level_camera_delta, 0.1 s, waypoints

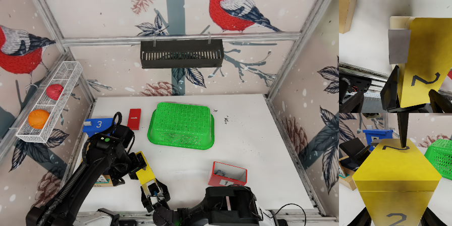R -106 812 265, -50 16 85, 86 0 50, 62. L -164 738 284, 21 98 -1, 85 -17 50, 90. Camera 894, -2 78 63, 100 3 0

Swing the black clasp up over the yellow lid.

R500500500499501500459 L505500509505501497501
